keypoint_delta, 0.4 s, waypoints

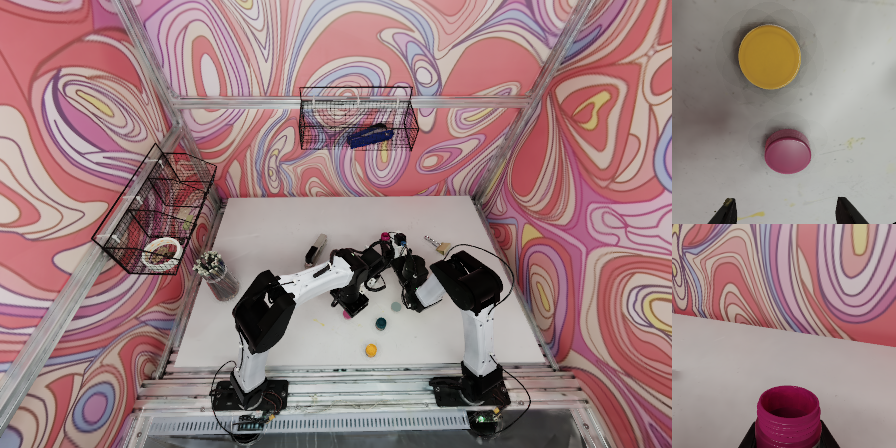R 174 801 579, -34 4 94, 94 0 34, 32. L 34 831 347, -1 100 -3, 64 -1 -77, 53. Camera 892, 0 77 64, 100 0 0

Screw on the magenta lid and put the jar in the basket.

R499499501531496511470496489 L500546497506501503501499510
